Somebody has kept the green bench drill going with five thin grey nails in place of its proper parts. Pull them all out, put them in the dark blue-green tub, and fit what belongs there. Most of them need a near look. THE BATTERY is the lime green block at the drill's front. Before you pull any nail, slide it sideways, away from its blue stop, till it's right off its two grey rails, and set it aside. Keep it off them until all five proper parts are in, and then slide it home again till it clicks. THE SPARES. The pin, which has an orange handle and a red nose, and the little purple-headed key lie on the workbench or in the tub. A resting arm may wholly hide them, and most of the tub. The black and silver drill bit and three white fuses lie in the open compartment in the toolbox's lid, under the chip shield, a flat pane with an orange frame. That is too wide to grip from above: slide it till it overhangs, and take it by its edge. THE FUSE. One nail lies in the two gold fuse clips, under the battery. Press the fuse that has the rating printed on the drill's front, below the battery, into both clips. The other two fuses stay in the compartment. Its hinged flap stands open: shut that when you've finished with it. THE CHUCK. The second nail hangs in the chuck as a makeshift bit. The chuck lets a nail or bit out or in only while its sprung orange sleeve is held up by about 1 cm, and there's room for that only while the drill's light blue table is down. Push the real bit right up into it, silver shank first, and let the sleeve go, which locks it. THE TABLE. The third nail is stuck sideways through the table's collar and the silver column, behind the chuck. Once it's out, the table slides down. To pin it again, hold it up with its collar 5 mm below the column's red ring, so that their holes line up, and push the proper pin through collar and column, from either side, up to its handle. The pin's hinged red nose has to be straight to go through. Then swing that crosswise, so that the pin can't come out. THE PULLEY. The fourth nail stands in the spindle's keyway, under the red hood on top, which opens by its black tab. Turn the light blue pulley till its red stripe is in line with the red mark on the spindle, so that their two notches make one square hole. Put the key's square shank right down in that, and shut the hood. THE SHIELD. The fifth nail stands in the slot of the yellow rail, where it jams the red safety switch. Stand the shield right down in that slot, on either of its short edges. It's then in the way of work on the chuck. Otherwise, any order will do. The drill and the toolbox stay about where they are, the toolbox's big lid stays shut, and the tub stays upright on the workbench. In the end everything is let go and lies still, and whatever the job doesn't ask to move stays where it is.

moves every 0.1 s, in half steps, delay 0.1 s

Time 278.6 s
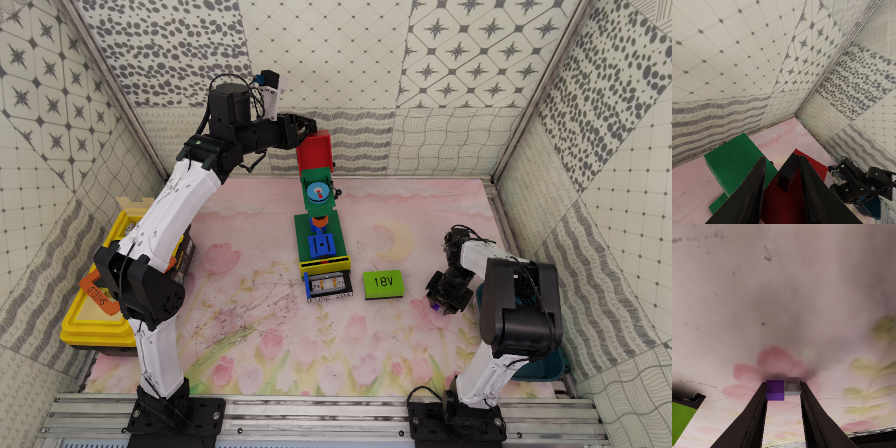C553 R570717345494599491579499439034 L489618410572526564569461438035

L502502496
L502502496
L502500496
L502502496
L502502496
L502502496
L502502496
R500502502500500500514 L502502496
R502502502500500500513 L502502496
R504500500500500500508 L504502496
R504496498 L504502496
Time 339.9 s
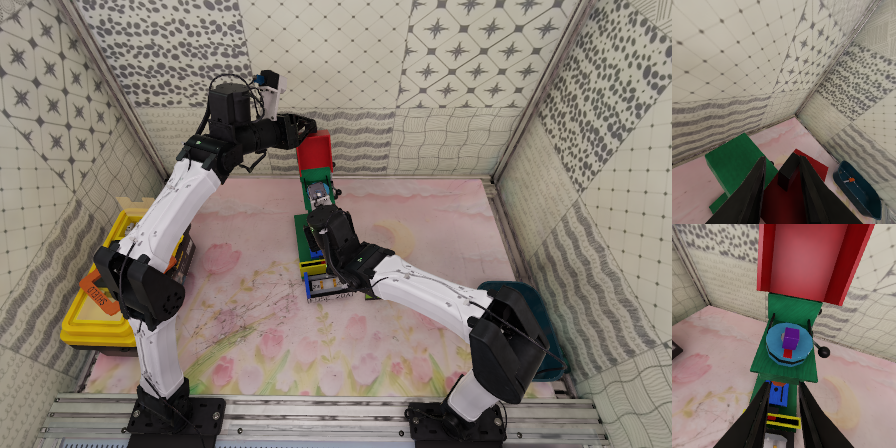C553 R496657376476539589594486531031 L489618410572526564569461439035

R518358493530470532500 L504500496
R503360490532466532500 L504500496
R505368488530464530500 L504500496
R504368494532474530500 L504500496
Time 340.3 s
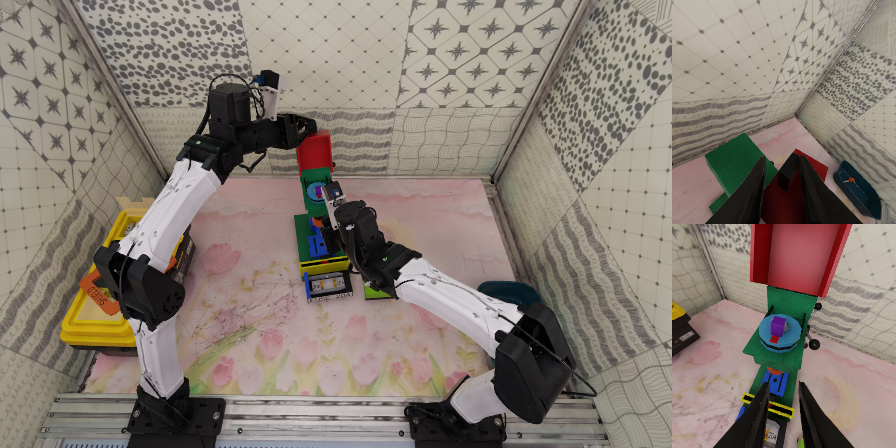C553 R501656374464541584590491543031 L489618410572526564569461439035

R500362494534476530500 L504500496
R495364492536476530500 L504500496
R501366492536476530500 L504500496
R508362493536478530500 L504500496
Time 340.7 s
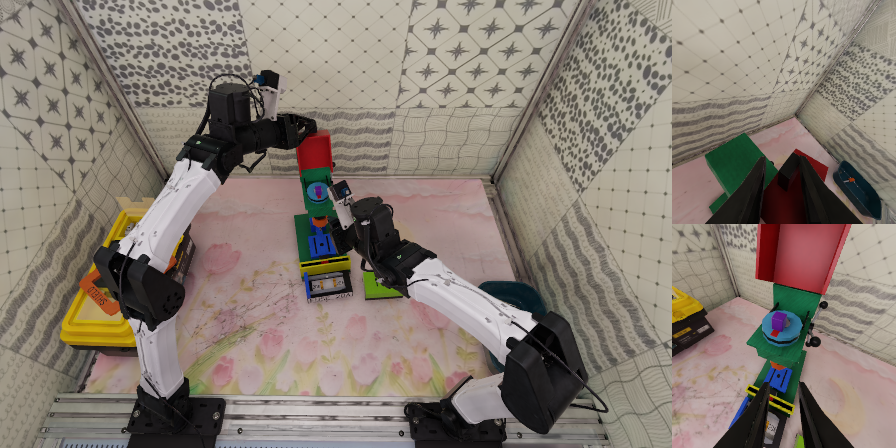C553 R503655373455542579585494552031 L489618410572526564569461439035

R506360494538476527500 L504500496
R500360494538480527500 L504500496
R496366496538486525500 L504500496
R494370498538492523500 L504500496
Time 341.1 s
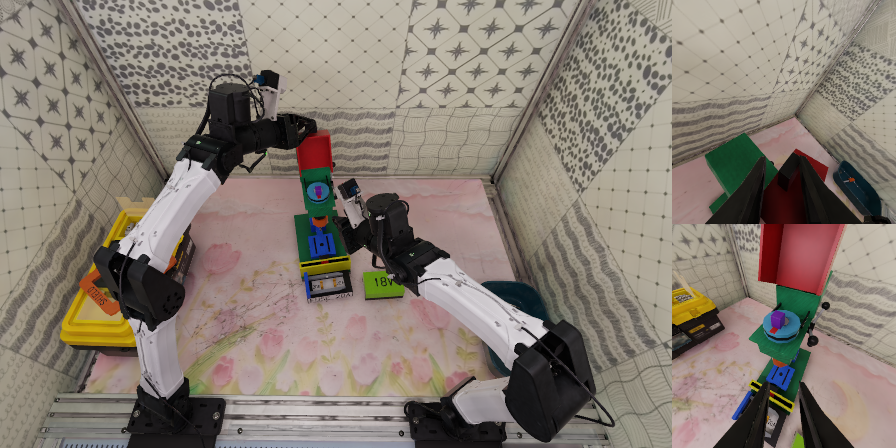C553 R505654372448542574581497559031 L489618410572526564569461439035

R496370502540496523500 L504500496
R498368504540498523500 L504500496
R498368506540498525500 L504500496
R498374506540498523500 L504500496
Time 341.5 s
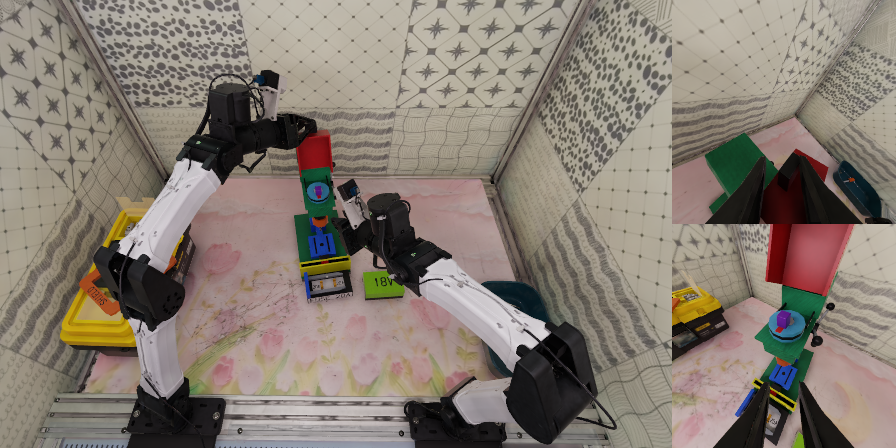C553 R505651371446540574580497560031 L489618410572526564569461439035

R497390512536500522500 L504500496
R493416515527500516500 L504500496
R493440515521500513500 L504500496
R495458512515500509500 L504500496
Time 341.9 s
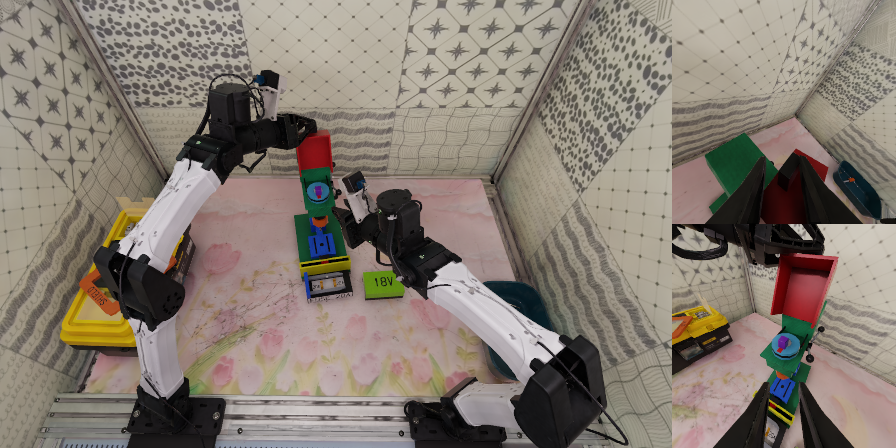C553 R504641371443528577580496560031 L489618410572526564569461439035

R497474508511502507500 L504500496
R496486506506502504500 L504500496
R498494504 L504500496
L504500496
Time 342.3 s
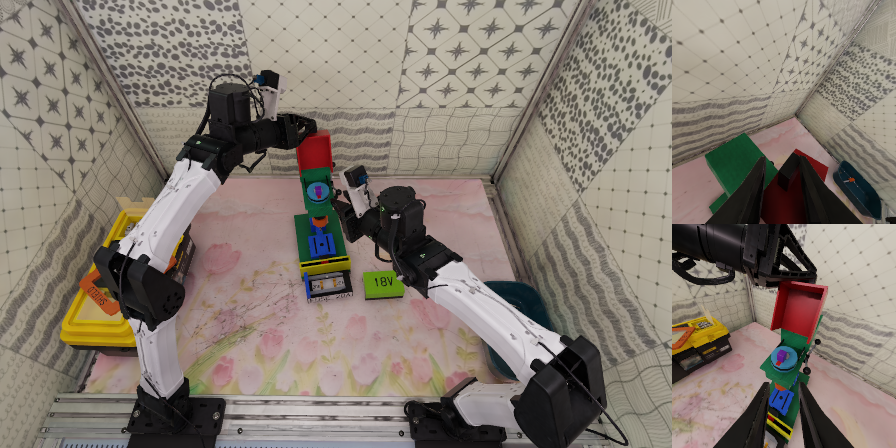C553 R504637372442522579580495560031 L489618410572526564569461439035

R498506502 L504500496
R498506500 L504500496
R498506500 L504500496
R500506502 L504500496
R500506502 L504500496
R500508502 L504500496
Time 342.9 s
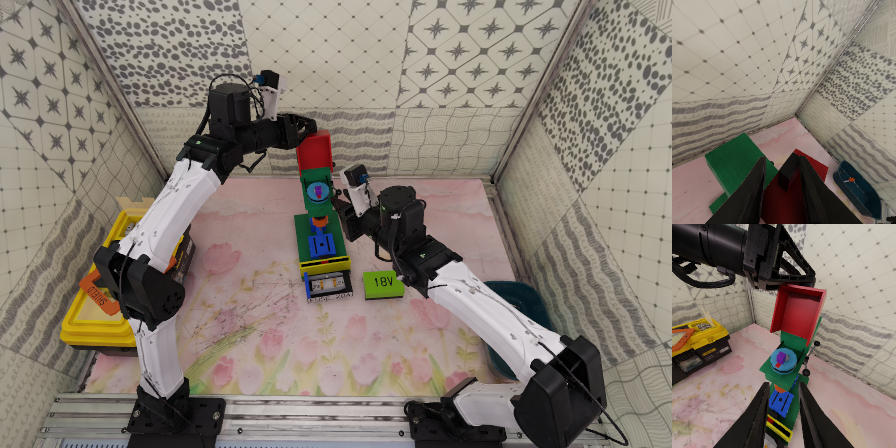C553 R504637373443522579580495560031 L489618410572526564569461439035

R500506500 L504500496
R500506500 L504500496
R502504500 L504500496
R500504500 L504500496
R525506480494498496500 L504500496
R547508461491498493500 L504500496
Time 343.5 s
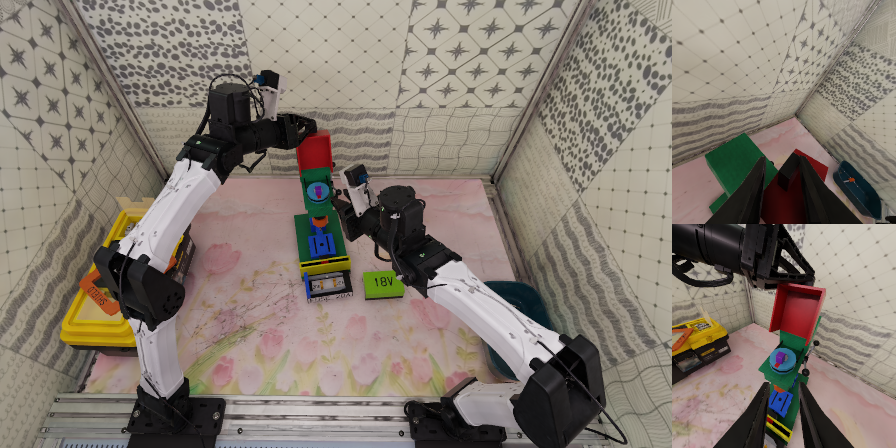C553 R504638373443523579580495559031 L489618410572526564569461439035

R559508448489496491500 L504500496
R571520447485494487500 L505498488507504508500
R573546453479492479500 L508496477515506515500
R573574459470490474500 L510492469521508521500
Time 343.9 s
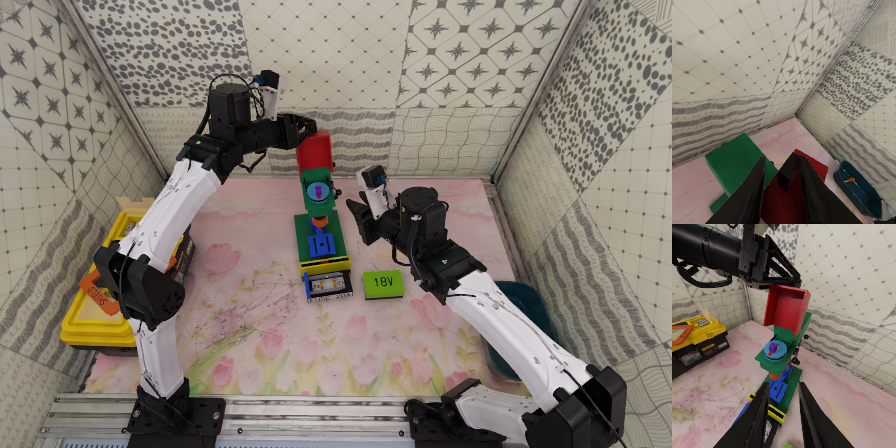C553 R516635368446526580581493558031 L489618410572526564569463438035

R571584457466488472500 L511492461528510526500
R571578451466486472500 L511492461530510528500
R569568447468484474500 L511490459530510528500
R568556445470484476500 L509492461530510528500
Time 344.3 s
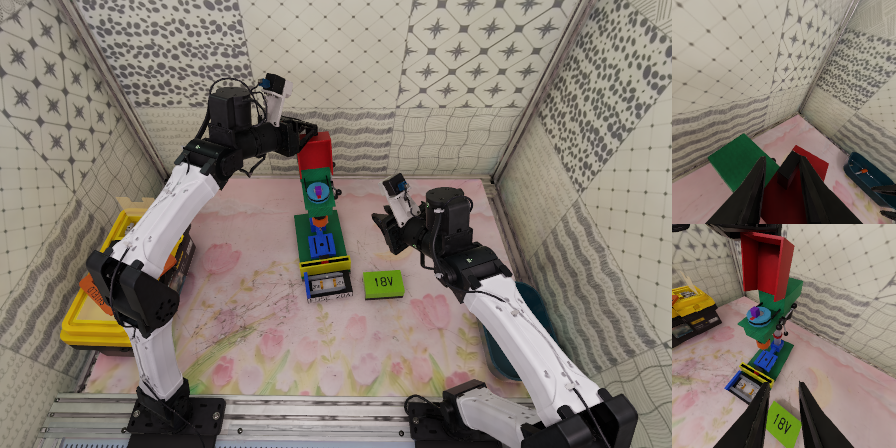C553 R530646365451546574580492559031 L490618405572527564569478431035

R566548445472482478500 L507492461530510528500
R566546445472482478500 L507492461532510526500
R564546443472482478500 L506494464532510526500
R564550443470482478500 L506494466534508526500
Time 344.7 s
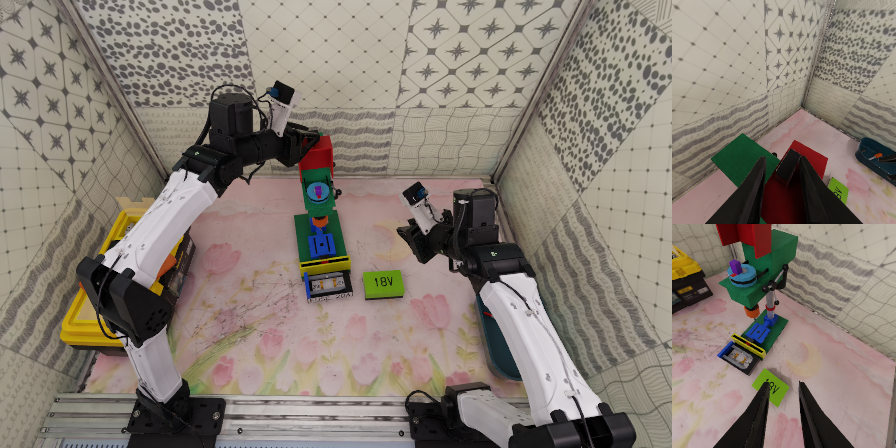C553 R543651361456560567579489561031 L491619399573528562566496425035

R562556446469482480500 L504492470534508526500
R562558446467482480500 L504494470534506524500
R562558446469482480500 L502494472534506524500
R560552446469482482500 L502494472534506524500
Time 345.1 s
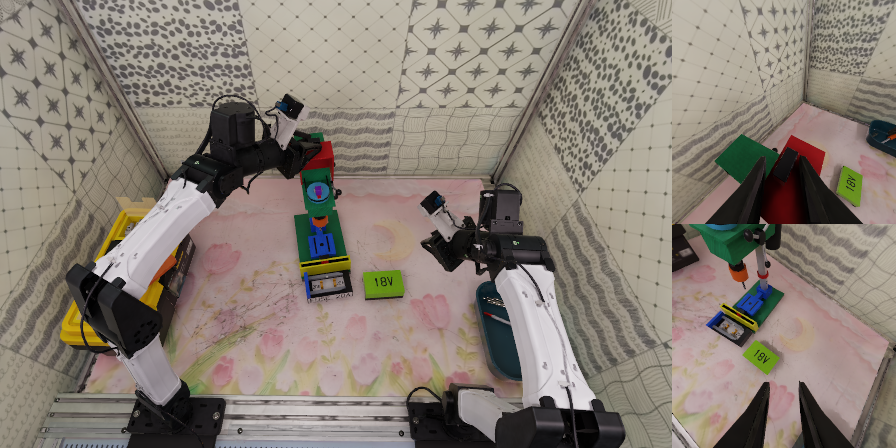C553 R557658356464574557576488564031 L492621394573530562561514422035

R560550446469482482500 L500494478536506524500
R560548446469482484500 L497494480536506524500
R562550446469484482500 L493492484538504523500
R539538453477486488500 L486482497531498516500
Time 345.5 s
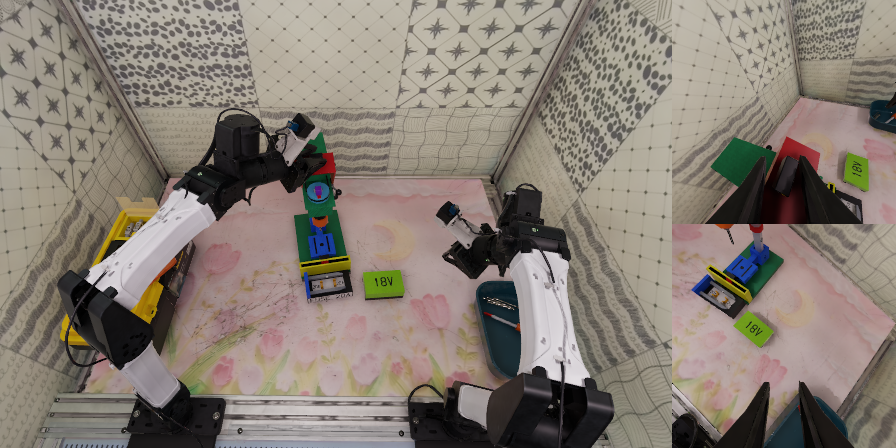C553 R569664352470584546572489568031 L496626388575533557550529418035

R541536453477486488500 L482474501535496514500
R549536453475488486500 L480468503539496511500
R567542451471490482500 L480468501543496515500
R543536459475492488500 L477456512539492507500
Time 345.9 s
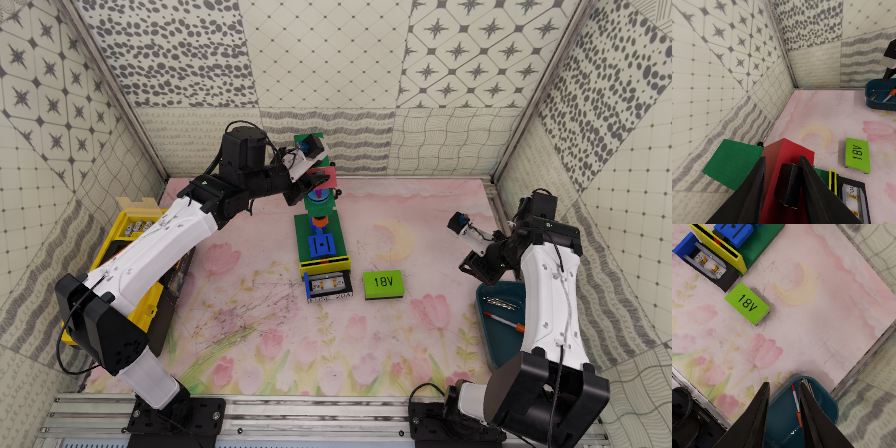C553 R579669348477590537569488571031 L497632383575537554540539417035

R541536457475490488500 L477448514542492505500
R549536455475490488500 L475440514548492505500
R565542451471492484500 L475436512553492506500
R543532459475492490500 L473418518550490499500
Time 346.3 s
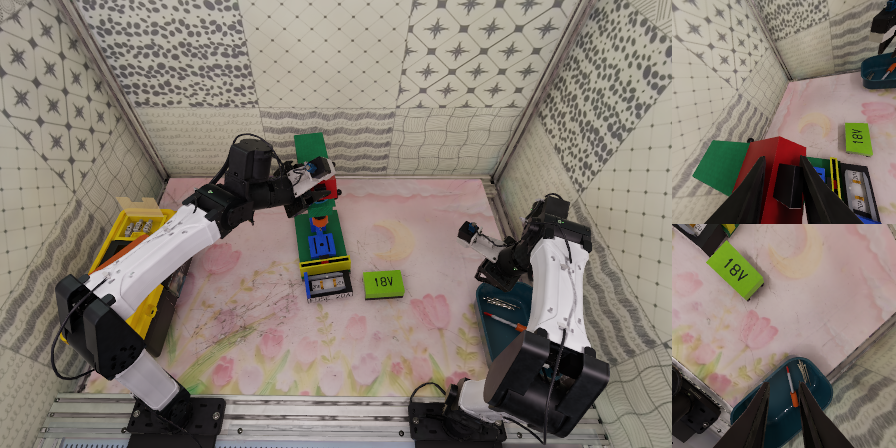C553 R589674345485595528567489573031 L497638381574541553531549418036

R543532459475492490500 L475416516550490499500
R549530457475492488500 L475418512552492500500
R565538451471494484500 L474420508554494504500
R569544449467492482500 L476422506556496504500
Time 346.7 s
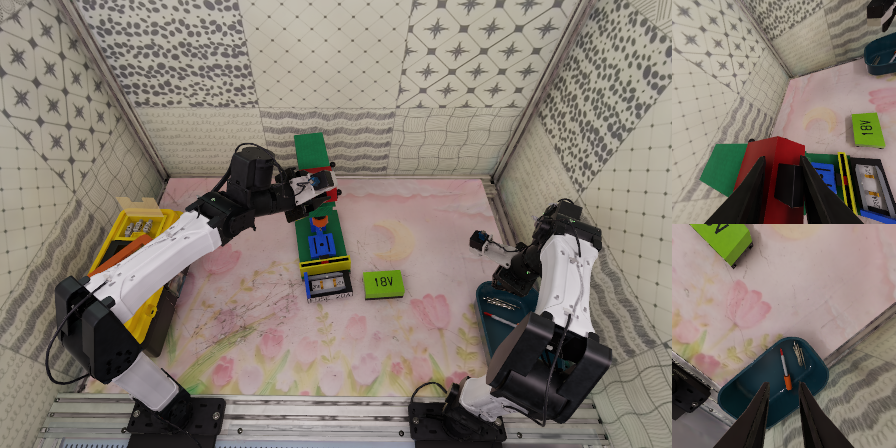C553 R599678342494598519565489575031 L497641380573541555525559423036

R571544451467490482500 L476422502556498504500
R573542453469490482500 L478420500558498504500
R550528463477492488500 L478410502550496499500
R548530463477492488500 L480408499552498496500
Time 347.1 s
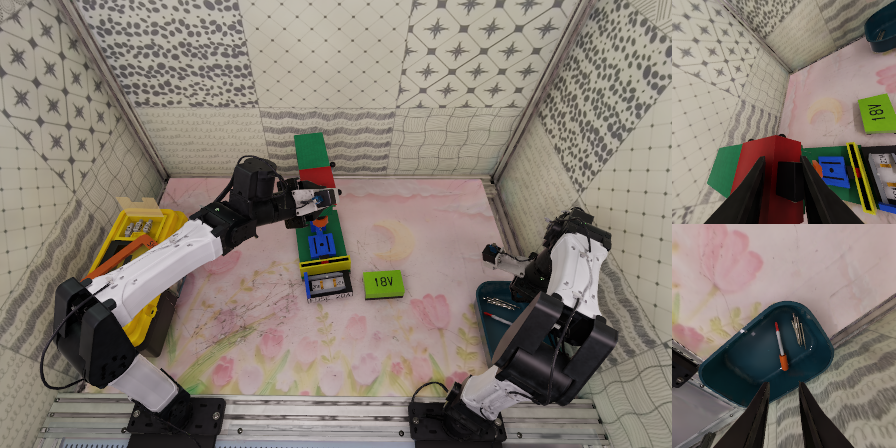C553 R611684337504600506563493578031 L497646379571542556515570430036

R550536463475492488500 L480406499556500498500
R551542460475494488500 L480410499556500498500
R538556463478496494500 L484420497560502502500
R522566464482496497500 L486432497563504506500
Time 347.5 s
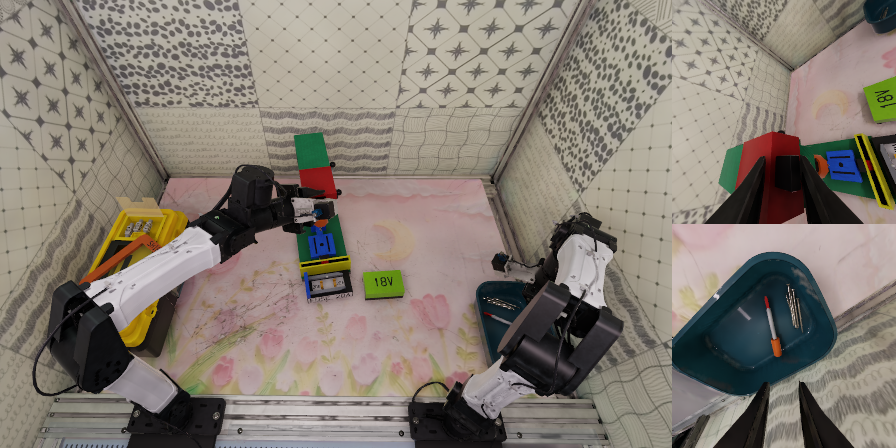C553 R620688335514599499561492579031 L495647379571538559509579439036

R506580466484496503500 L488442495565506510500
R500586468488496507500 L490450495565508514500
R496584474490498507500 L492460497557506510500
R496582476492498507500 L494470496549504507500
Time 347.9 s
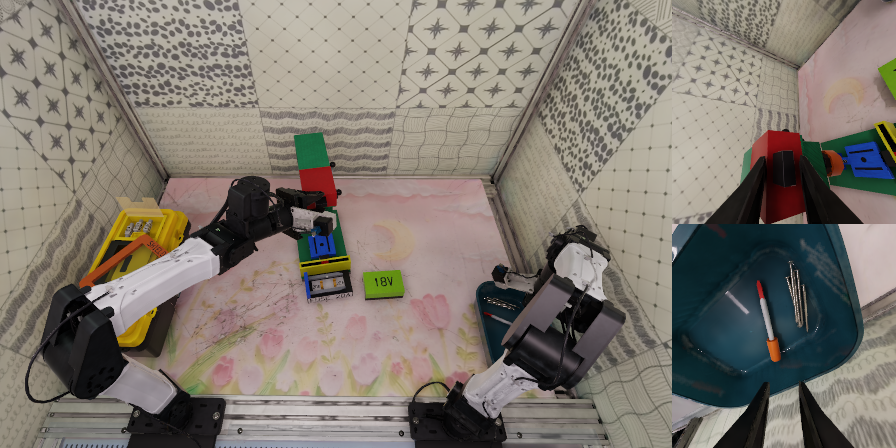C553 R623699333514599496560494580031 L495648379572529564499591459035

R493560480494498506500 L492482497538502501500
R489540479494498506500 L492492499530500498500
R487520479494498506500 L490504501522500496500
R482516477493498509500 L490516503514498495500
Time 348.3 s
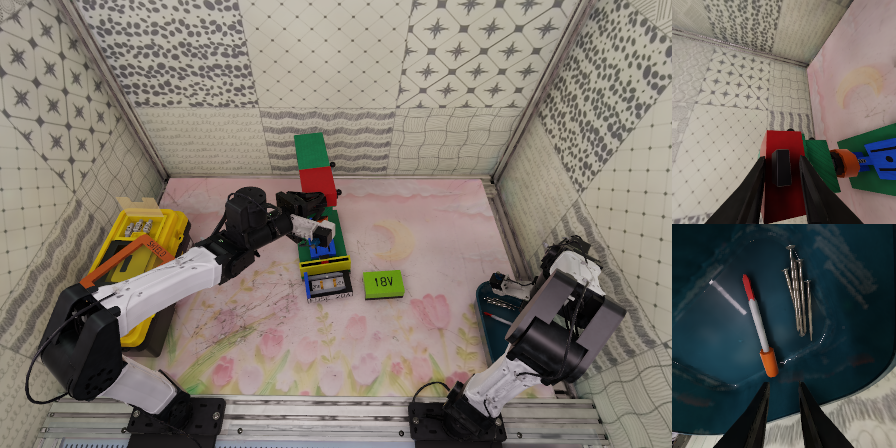C553 R625705334516599498559492580031 L495648379573519566499597474035

R478516473491498511500 L492514503508498497500
R476516470489500511500 L492514503
R478514473491500511500 L492514501
R483508479493500509500 L492514503
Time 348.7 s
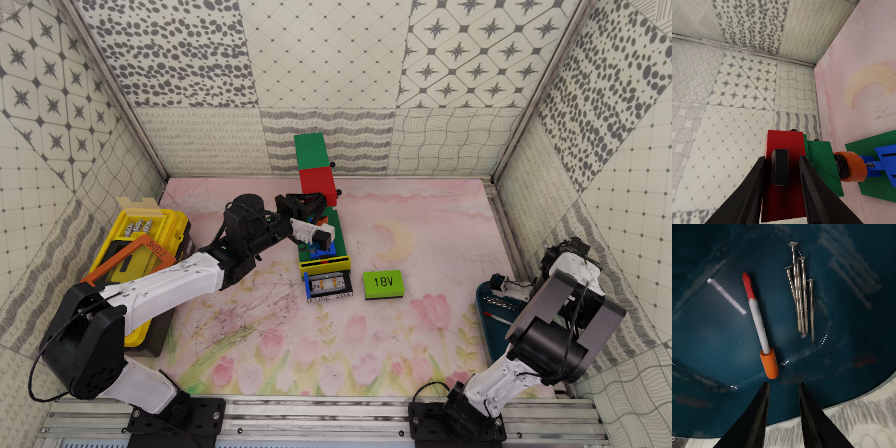C553 R623706332514599496559495580031 L495648379573514567502598478035

R489504487494500506500 L494500496496500506500
R493502492 L495486492494500506500
R496502496 L495486492494500506500
L495488492496500506500
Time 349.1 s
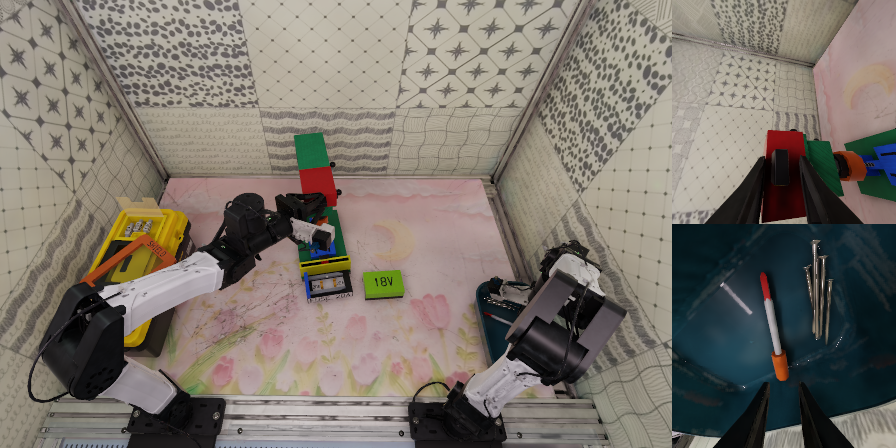C553 R622707330512599493559498580031 L495648379573516567500597476035

L481486481
L470482474
L462482467
L466482472
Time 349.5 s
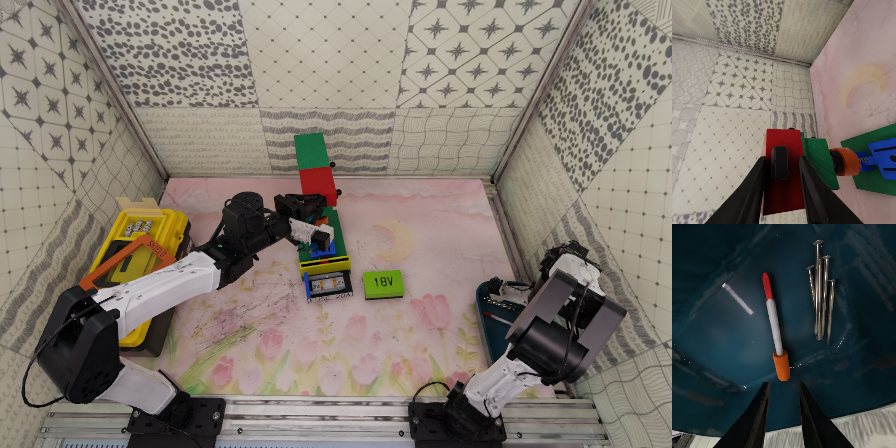C553 R622707330512599493559498580031 L493649377573520566497596474035

L470468478506498498500
L471466482506498496500
L469466482506498496500
L469464482506498496500
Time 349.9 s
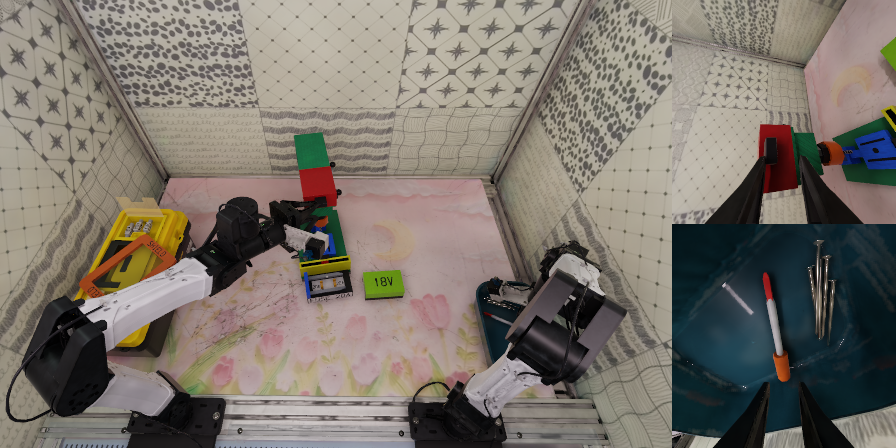C553 R622707330512599493559499580031 L490651373573523565495596471035

L471458486510498493500
L474398496527496482500
L476362504538496473500
L482348507542496471500
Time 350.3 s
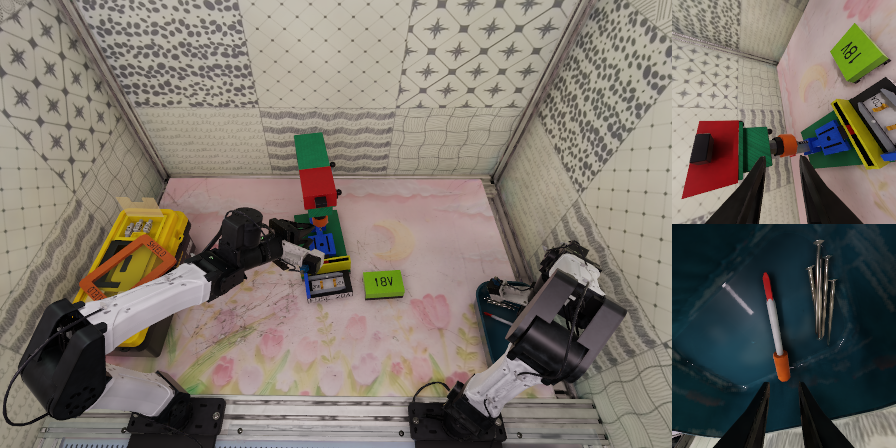C553 R622707330512599493559499580031 L487665369570541559485589457035

L487344511544496469500
L489348515544496471500
L491350515544496471500
L491348517544496471500
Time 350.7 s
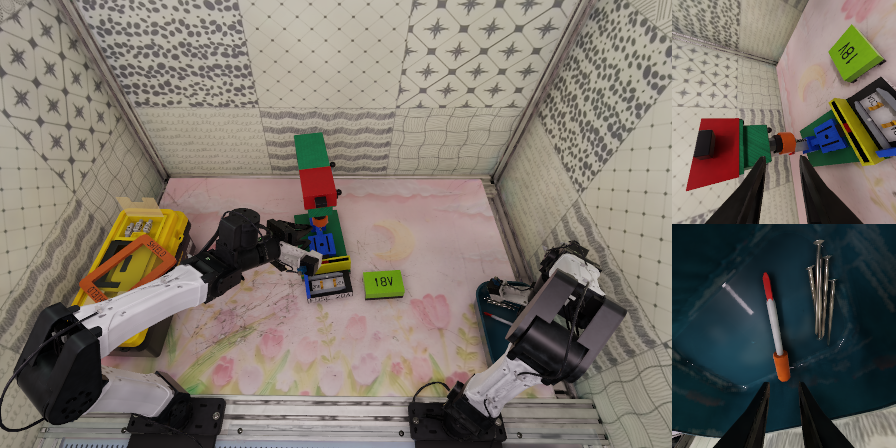C553 R622707330512599493559499580031 L487664368570541559485589457035

L491348517544496469500
L493354517544496471500
L499370514540498473500
L503398514533498478500
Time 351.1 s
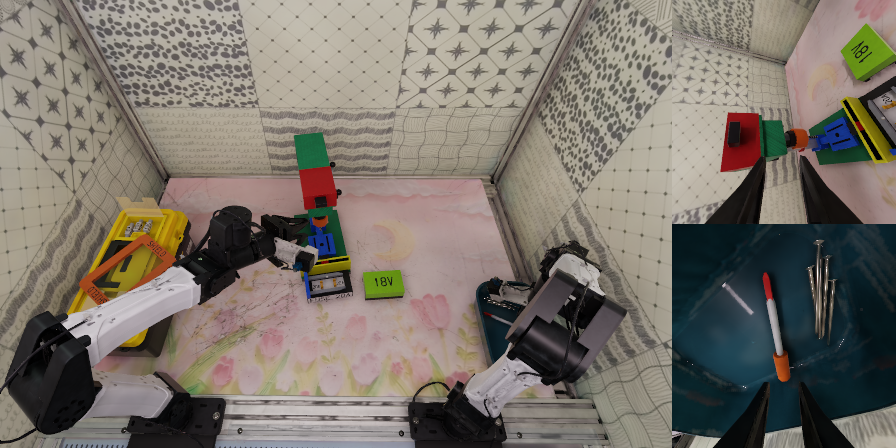C553 R622707330512599493559499580031 L485654369571531563491593465035

L505428514525498484500
L505454510517498489500
L503470508512498493500
L500480506508498495500
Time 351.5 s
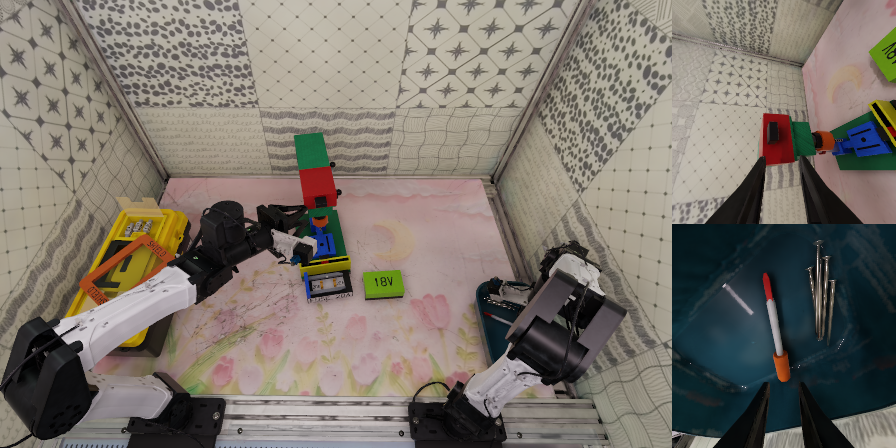C553 R622707330512599493559499580031 L486647370572521566497596473035

L500490504
L500496502
hold
L500504502
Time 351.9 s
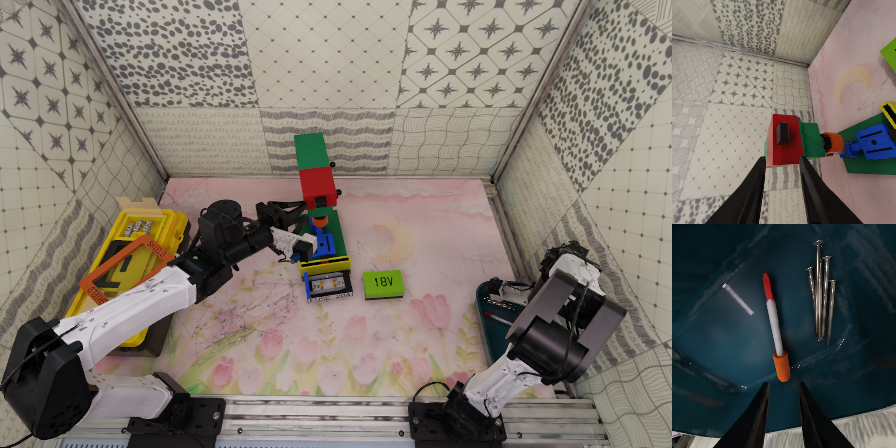C553 R622707330512599493559499580031 L486645370573518566498597475035

L500504502
L500504500
L500504500
L500506500
L502506500
L502506498
L502506500
R500510500 L500506500
R500522498 L500506500
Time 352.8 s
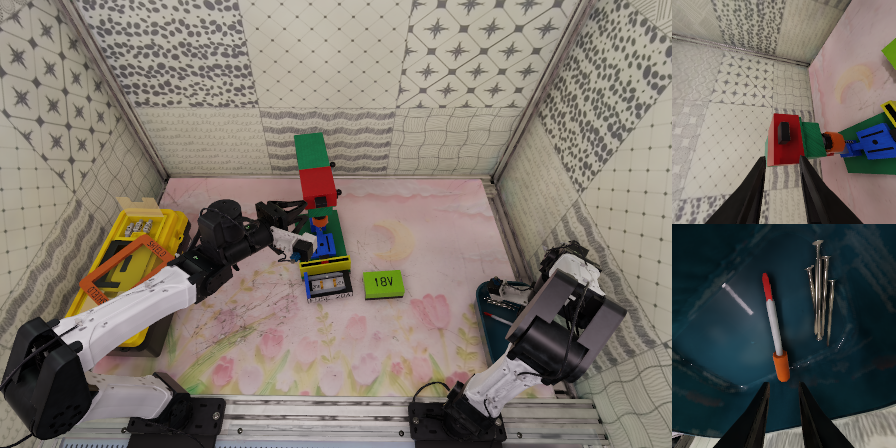C553 R622707331512599493559498580031 L486645371572518567498597475035

R500530496500498500500 L500506500
R497534492 L500506500
R498526494 L500504500
R500522496
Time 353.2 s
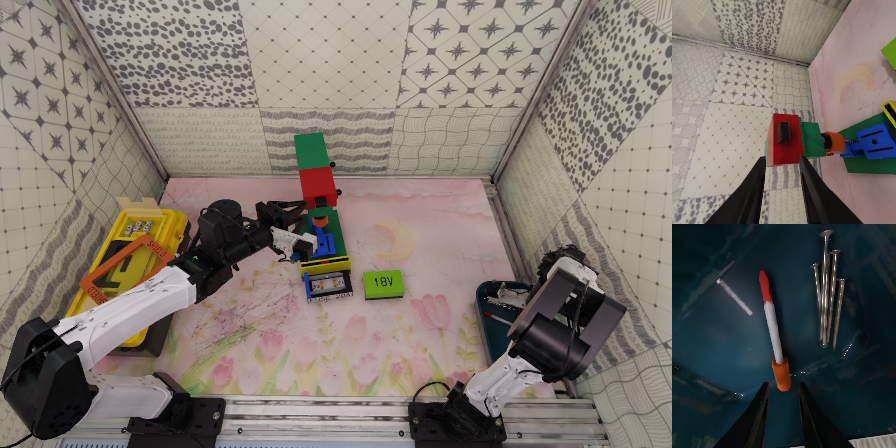C553 R622711330512599493559498581031 L486645371572519566498597475035

R500520498
R500520496
R498522496
R498522494
